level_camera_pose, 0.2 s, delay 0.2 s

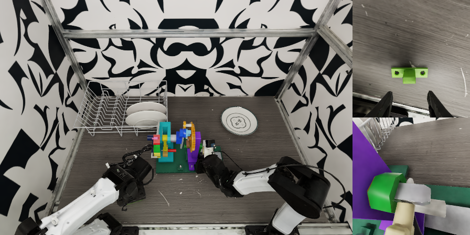R 116 823 439, -31 50 81, 95 23 22, 0. L -160 820 256, -4 99 13, 95 -1 30, 46. Camera 887, 1 78 63, 100 -1 0
R529706360469550581595523522000 L460705314496599513595499530046

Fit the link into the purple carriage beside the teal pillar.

R527706359469550581595524522000 L460705314496599513595499530047
